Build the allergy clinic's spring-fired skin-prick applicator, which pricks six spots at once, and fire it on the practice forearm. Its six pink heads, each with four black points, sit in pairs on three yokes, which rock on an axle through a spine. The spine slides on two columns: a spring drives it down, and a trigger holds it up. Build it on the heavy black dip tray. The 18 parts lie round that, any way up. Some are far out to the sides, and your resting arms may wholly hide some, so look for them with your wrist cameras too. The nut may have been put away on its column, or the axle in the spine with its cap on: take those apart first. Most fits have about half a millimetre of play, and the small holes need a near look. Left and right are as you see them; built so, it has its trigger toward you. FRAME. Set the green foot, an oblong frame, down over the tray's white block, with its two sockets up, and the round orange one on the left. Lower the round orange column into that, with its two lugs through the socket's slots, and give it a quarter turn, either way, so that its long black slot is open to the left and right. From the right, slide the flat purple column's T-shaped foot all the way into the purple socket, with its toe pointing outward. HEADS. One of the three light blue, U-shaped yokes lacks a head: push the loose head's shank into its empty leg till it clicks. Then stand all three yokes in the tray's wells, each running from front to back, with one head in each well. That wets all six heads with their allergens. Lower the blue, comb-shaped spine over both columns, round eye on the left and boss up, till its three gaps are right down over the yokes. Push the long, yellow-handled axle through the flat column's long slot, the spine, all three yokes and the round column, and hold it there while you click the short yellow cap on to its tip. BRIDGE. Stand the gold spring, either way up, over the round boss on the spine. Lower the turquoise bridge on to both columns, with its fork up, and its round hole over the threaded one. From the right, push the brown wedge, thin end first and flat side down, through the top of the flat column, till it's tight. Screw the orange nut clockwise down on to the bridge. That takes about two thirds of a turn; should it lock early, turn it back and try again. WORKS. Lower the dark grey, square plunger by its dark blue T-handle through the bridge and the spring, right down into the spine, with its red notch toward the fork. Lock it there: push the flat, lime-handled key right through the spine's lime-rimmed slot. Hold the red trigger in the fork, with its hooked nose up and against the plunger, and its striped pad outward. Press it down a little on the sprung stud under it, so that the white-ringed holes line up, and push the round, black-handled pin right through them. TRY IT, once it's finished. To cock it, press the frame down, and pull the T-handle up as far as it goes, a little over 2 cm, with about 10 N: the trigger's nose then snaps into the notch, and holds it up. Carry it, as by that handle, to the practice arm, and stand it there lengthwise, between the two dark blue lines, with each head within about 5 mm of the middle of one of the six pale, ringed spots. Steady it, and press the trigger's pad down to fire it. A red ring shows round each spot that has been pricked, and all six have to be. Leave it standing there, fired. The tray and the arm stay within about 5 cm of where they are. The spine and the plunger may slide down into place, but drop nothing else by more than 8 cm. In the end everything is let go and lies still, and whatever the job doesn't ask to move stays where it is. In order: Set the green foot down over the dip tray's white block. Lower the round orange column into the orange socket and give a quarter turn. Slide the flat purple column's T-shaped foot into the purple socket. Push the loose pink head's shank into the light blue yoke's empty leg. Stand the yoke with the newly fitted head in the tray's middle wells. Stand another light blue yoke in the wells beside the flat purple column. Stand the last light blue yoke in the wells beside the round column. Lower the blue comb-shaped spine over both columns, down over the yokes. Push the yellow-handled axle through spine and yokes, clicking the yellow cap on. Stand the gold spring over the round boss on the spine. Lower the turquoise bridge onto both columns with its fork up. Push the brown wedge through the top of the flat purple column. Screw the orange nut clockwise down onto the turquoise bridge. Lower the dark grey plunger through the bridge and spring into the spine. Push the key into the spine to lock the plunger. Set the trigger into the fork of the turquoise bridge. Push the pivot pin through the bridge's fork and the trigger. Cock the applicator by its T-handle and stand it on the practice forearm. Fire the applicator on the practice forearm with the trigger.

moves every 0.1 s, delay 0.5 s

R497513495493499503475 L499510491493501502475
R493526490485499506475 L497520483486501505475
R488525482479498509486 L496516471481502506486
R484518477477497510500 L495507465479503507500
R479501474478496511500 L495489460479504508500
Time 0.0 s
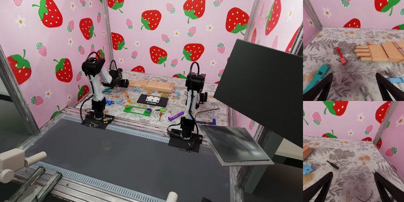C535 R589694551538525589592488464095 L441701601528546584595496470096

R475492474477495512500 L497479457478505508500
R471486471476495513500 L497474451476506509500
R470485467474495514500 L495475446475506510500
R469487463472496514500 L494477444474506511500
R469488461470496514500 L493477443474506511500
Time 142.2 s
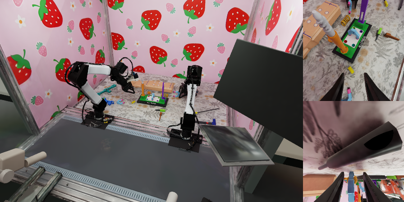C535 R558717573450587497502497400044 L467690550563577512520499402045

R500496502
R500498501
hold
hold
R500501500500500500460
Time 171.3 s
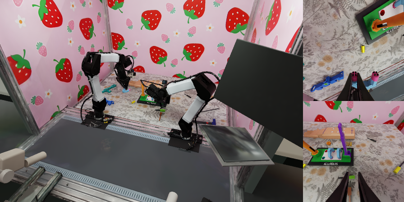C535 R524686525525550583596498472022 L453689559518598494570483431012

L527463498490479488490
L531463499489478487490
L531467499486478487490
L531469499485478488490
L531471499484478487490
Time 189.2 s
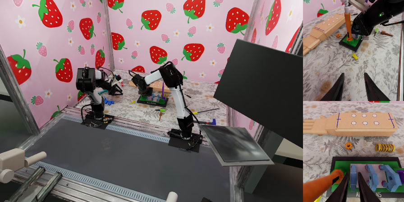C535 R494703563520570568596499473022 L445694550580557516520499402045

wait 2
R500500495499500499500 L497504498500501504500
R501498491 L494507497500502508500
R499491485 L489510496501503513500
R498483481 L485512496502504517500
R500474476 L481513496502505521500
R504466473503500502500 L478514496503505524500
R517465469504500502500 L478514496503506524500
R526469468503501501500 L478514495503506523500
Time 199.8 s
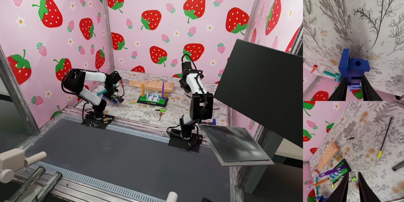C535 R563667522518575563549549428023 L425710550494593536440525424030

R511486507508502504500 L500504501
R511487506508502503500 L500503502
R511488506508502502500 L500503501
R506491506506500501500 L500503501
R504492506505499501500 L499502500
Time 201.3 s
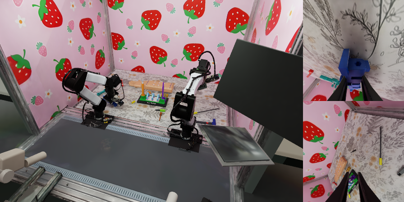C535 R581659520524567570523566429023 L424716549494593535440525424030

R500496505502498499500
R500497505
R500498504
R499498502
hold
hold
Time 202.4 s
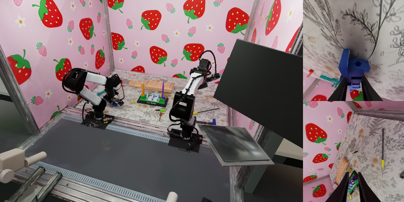C535 R582657521524565572524568431023 L424716549494593536440525424030

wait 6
R497501502500496499522 L497499494498499501500
R494501503500492497522 L493497488496498503500
R488502505500486495512 L494488486496498503500
R484503507500482494500 L496479485496497502500
R481506509500479493500 L501474491498494499500
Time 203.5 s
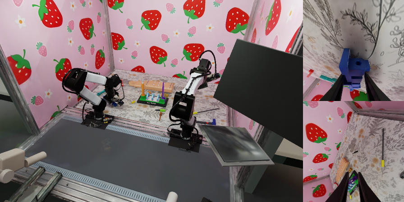C535 R582657521524564572524568431023 L424716549494593536440525424046

R479508509500476492500 L502474494498490497500
R477511510500474491500 L499482496495484498512
R476514509500473491500 L497486497493480499512
R475515509501473491500 L497489499491477499506
R475514509502472490500 L497492499490475499500
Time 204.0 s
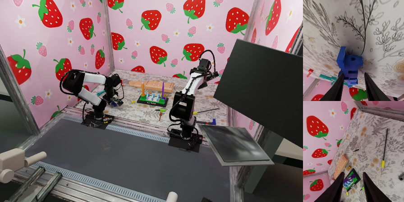C535 R579656523519564575535567434044 L424712546492594534439523424046

R475513509503472490500 L497492500491473500500
R475512510504472490500 L498492500491472500500
R474513510505472490500 L499492500491471500500
R474513509505472490500 L499492501491471500500
R474513508506472491500 L499493501491471501500
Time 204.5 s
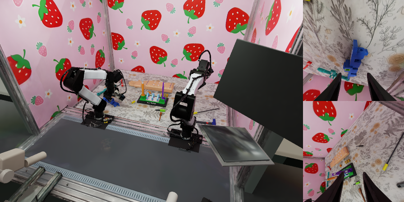C535 R572657526504561579560562449044 L425705547489595529454521414057

R474512508507472491500 L499494500490471501500
R473512508508472491500 L500495500490470502500
R472512508508472491500 L499496500490470503500
R473512507509473491500 L499496500491471504500
R473510507511473492500 L499496500491471505500
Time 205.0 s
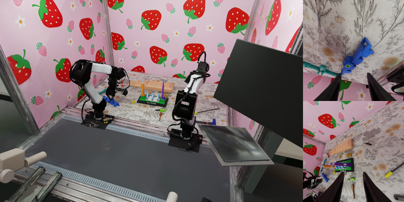C535 R563660530485558580581553477044 L425703550479597513487510401057

R474512506511474492500 L499497500491471506500
R473512506511474492500 L499498500491471506500
R473511505512474493500 L498499499491471507500
R473511505513474493500 L497498499491471507500
R474511504513474494500 L497499499491472508500
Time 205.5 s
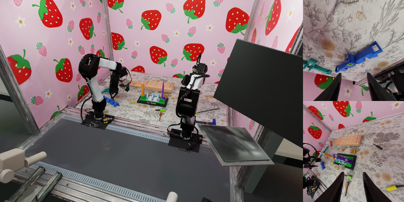C535 R555663534467554577590543508044 L426703554474596497520502402057

R473511504514474494500 L497499499490473509500
R473511503514475495500 L497500498490475509500
R472511502515475495500 L497500498491476509500
R474511502514476496500 L497500497491478509500
R474511501514477497500 L497499497491480509500
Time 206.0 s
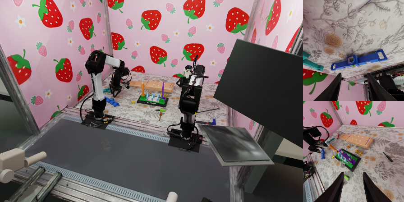C535 R547666537451548573587530539044 L426704558471594481550498413057

R476511500513479498500 L497500496492483507500
R477511498512481499500 L496499495492487506500
R482509497509485500500 L496497493493491505500
R484509496507487500500 L497496493493494504500
R485510495505488501500 L497495492494495503500
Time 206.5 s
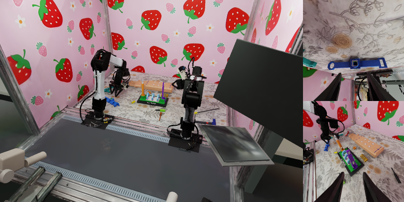C535 R540668540436542565575513565044 L427706562469590469571499429057

R485511495504488501500 L497495491494496502500
R488511494501491502500 L497495491494497502500
R488512493500492502500 L497495491494497502500
R488512493499493503500 L497496492495497502500
R489513493498493503500 L498497494496498501500
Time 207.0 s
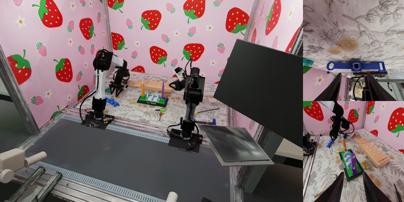C535 R535669542428537559564500577044 L427707563469588464576501436057

R491512492497495503500 L499498496
R493511491496496503500
R493509491496496504500
R493510491496496504500
R493510491495496504500
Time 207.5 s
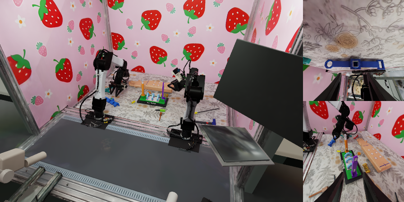C535 R532671543425535556558495581044 L426706562469586460578500438057

R494509492496497503500
R496505495497498502500
R498503497
hold
hold
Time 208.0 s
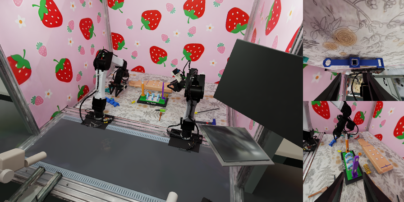C535 R531672542423534554556496583044 L426706561469586459579499438057

hold
L501504503502501499500
L501507505503501499500
L500513503503501498500
L499518500503502499500
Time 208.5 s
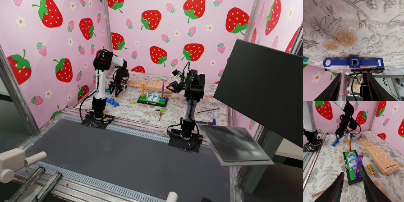C535 R530673541421533551554498584044 L426706561469586459579499438057

L498517498
L497515498
L497513498501501499500
L496513496
L496511496
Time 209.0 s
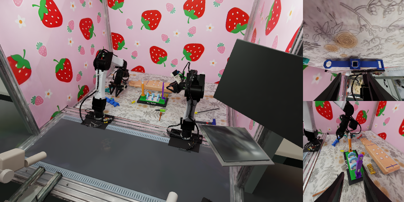C535 R530674541421534551554499584044 L426707561470586460579499438057

L496510496500501500500
L495509495
L495509494499501501500
L495507495
L497505498
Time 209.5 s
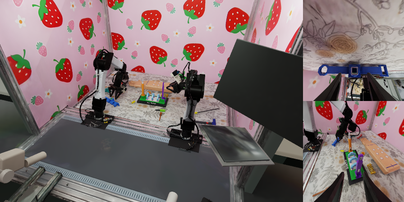C535 R530674541421534551554499584044 L425712559470586459579499439057

L498504499
L498504499
L498504499
L498503499
L498502500
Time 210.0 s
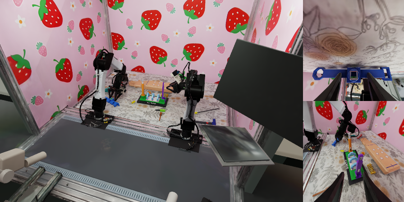C535 R530674541421534551554499584044 L424713557469586458579498439058

hold
hold
L500500500500501500460
L500500500500501500460
L499500500500500500461
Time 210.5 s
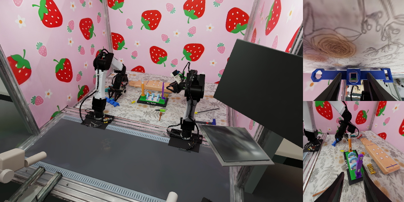C535 R530674541421534551554499584044 L424714557470586458579498438058

L500500499500500500473
L500500499500500500473
L500500499500500500473
hold
hold
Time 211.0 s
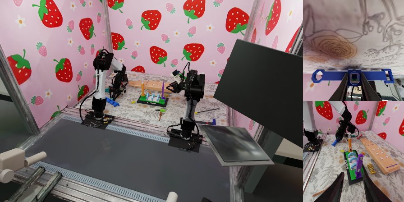C535 R530674541421534551554499584044 L424715557470586459579498438028

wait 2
L498494497499500501490
L497489495497500502490
L497480495498500502490
L497470495498500503490
L500460495503499504490
L503453496509498505490
L508449492515498506490
L513448488518498506490
L518451490521497504490
L521454494523496502490
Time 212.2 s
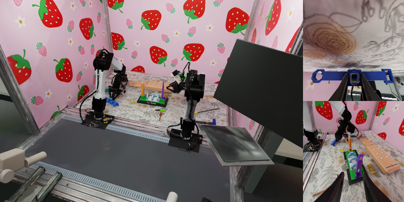C535 R530674541421534551554499584044 L423711556468585457579498438028

L525458499525495500490
L527460502526495498490
L530460503527494496490
L532459504527493494490
L535458505528492491490
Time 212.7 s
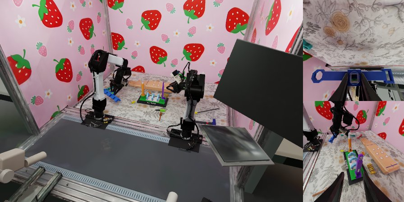C535 R530674541421534551554499584044 L429697553465591476577513437028

L537457505528491489490
L539456504527491487490
L541455503527491486490
L542454503527490484490
L543454504527490484490
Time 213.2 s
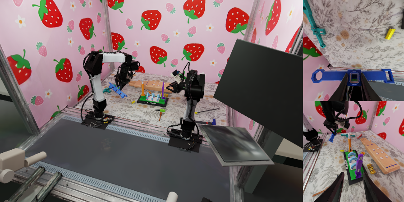C535 R530674541421534551554499584044 L444684553471595507578528444028

L546455506526490483490
L549458507526491483490
L548465509522492483490
L546470511520493482490
L544473512517494481490
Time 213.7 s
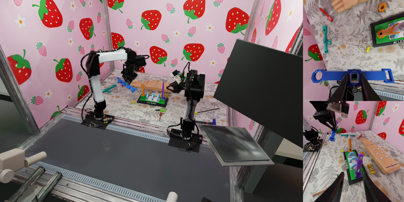C535 R530674541421534551554499584044 L462670551486593534585529456028

L546475515516495479490
L551475515515496477490
L544477514513497480490
L545477515512497479490
L544478515511497478490
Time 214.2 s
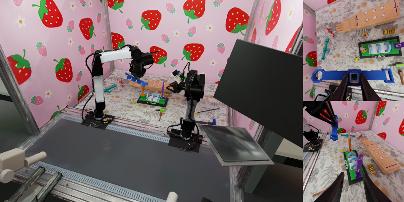C535 R530674541421534551554499584044 L479661551497585553590525465028

L538478513510497480490
L537481513509497481490
L534482513508497483490
L531483513508497484490
L525486511507497486490
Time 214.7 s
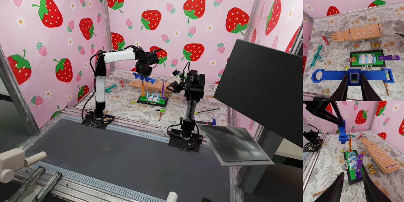C535 R530674541421534551554499584044 L492659554510579561594513468028

L519488510506497488490
L515491508506497490490
L512493507505497491490
L510494505505498493490
L508494505504498493490
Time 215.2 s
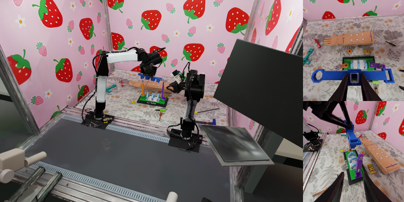C535 R530674541421534551554499584044 L500660556516575564595506469028

L507494505504498494490
L506494505504498494490
L507490505505498493490
L507488505505498493490
L508485505505498492490
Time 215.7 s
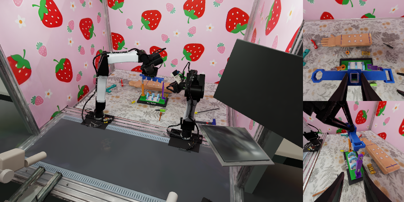C535 R530674541421534551554499584044 L502662557518574565595503469028

L508484505505498492490
L507484505505498492490
L507484505505498493490
L506485504504498493490
L504487503503498495490
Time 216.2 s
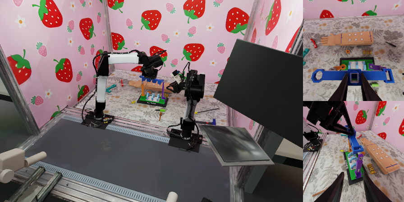C535 R530674541421534551554499584044 L502665557517575564595505469028

L502489502502499496490
L502490501501500497490
L501493500
L500494499
L500496499
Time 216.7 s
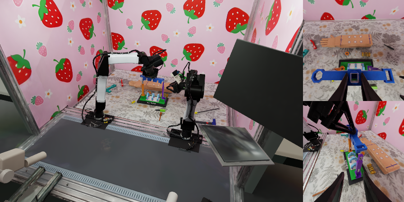C535 R530674541421534551554499584044 L503663558518572567596502471028

L499498499
hold
hold
L500502499
L500502499
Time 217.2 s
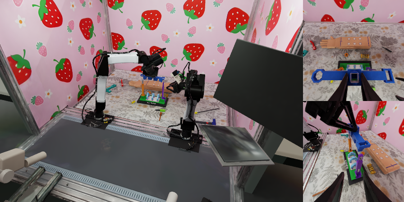C535 R530674541421534551554499584044 L504661559520571568596500472028

L500502499
L499502500
L500502500
L500502499
L500502499
L500502499
L500502500
L501501498499500499490
L503500497
L505505497500501497490
L507509498500501496490
L507518498500501496490
L506523499500500496490
L505525499500500496490
L505524499500500496490
L506514499500500495490
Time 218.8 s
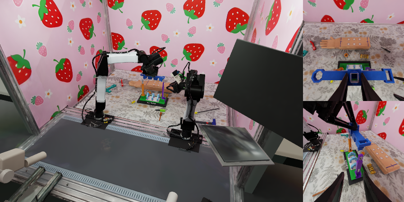C535 R530674541421534551554499584044 L504661558521570568596499471028

L504511499500500496490
L503510498500500497490
L501511498
L500511498
L501509498
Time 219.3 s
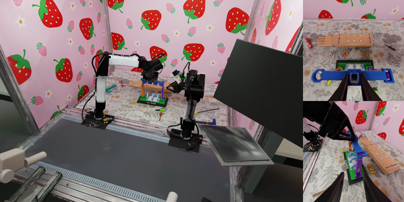C535 R530674541421534551554499584044 L504672558520571568596501471028

L501508498
L501505498
L501502499
L501502499
L501502499
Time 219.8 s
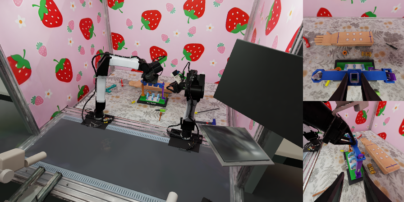C535 R530674541421534551554499584044 L504675558520571568596500471028

L500502498
L500502498
L500502499
hold
hold
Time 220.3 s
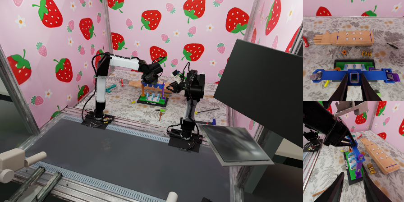C535 R530674541421534551554499584044 L504676558520571568596500471028

L501501499
L500501499
L500502499
L500502500
hold
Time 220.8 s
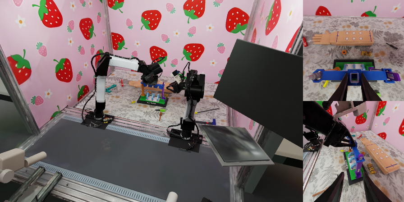C535 R530674541421534551554499584044 L504677558521570568596498471028

hold
L500502500
hold
L500502500
hold
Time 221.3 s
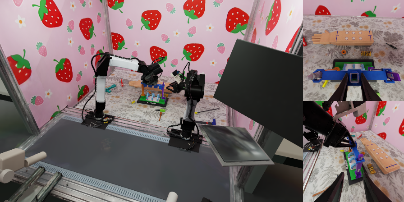C535 R530674541421534551554499584044 L504677558522570568596498471028

L501502501
L501503501
L500506501
L499508501
L499507501
L500504501
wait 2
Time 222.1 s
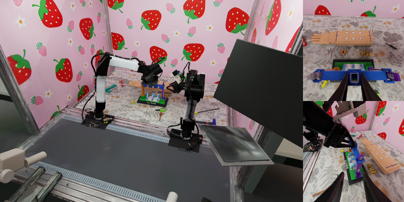C535 R530674541421534551554499584044 L504677558522570568596497471028

hold
hold
hold
L501502502
L503503504500499499490
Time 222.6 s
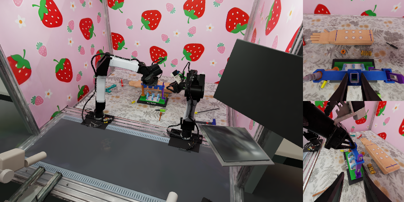C535 R530674541421534551554499584044 L504679558522570568596497471028

L503510503
L503517503
L502523502
L502525502
L503526503
L504527503
L504526503
L503524503
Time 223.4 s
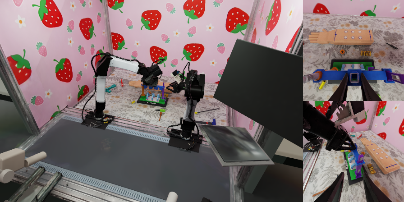C535 R530674541421534551554499584044 L504682558523570568596496471028

L503520503
L502517502
L501515502500500502490
L500516502
L499517502499500503490
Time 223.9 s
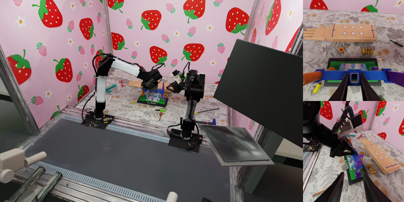C535 R530674541421534551554499584044 L504689558523570568596496471028

L498517501499500504490
L499515502499500503490
L499513501499500503490
L498512501499500503490
L498511501499500503490
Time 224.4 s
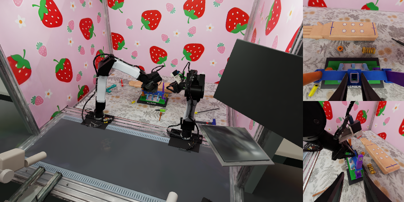C535 R530674541421534551554499584044 L504693558523570568596496471028

L498511501499500503490
L498511501499500503490
L498509501499500503490
L499507501
L499504501
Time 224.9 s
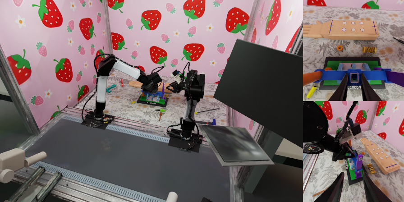C535 R530674541421534551554499584044 L504694558523570568596496471028

hold
hold
hold
hold
hold
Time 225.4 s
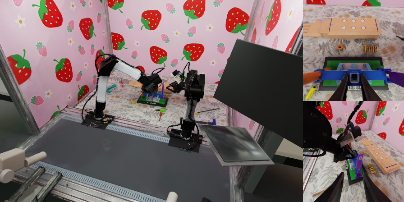C535 R530674541421534551554499584044 L504696558522571567596498471028

hold
L503497500500500500514
L507492500500500500512
L507492500500500500511
L505490500
L501491499
L501491499
L502491499
L502490500
L502491500
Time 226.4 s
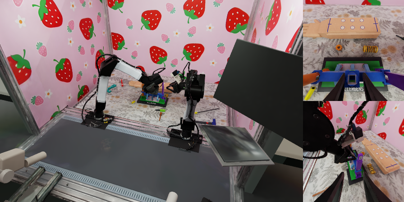C535 R530674541421534551554499584044 L505697558521571567596499471039

L502492499
L501494499
L501494499
L500495501
L500495501
